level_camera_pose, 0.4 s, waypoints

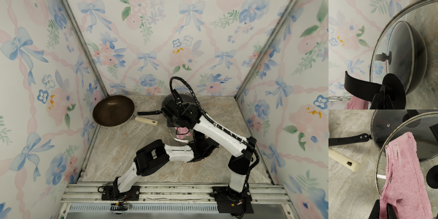R 63 627 435, -9 81 58, 100 8 5, 8. L 205 705 450, -6 12 99, 9 99 -12, 6. Camera 882, 1 77 63, 100 -1 0
R516657359491581558600508505008 L551676363494512599509599488006

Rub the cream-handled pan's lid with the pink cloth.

R531637356475580554597524509000 L552677363496514599509599487000
